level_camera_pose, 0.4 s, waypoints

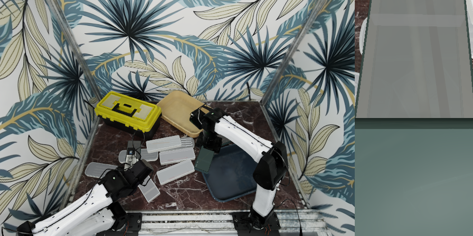R 153 732 390, 8 100 -1, 91 -8 -40, 66. L -201 749 299, -19 74 64, 98 17 11, 67. Camera 883, 1 78 63, 100 -1 0
R538683348508600499591492460066 L450687325481574564598517511067

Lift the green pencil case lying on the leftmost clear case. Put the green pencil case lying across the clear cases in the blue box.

R559685343501600498563498422040 L470682323507568573597513478041
